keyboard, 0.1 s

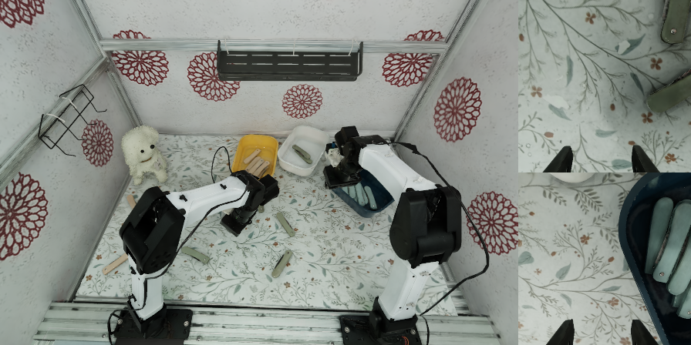R 245 678 499, -7 97 23, 98 3 19, 46. L -87 726 380, -29 95 15, 55 4 83, 45. Camera 792, -1 77 63, 100 1 0

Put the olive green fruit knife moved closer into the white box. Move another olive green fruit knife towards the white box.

R> a8 f2 s6 i1 q1 x1 L> a14 f1 s1 q2
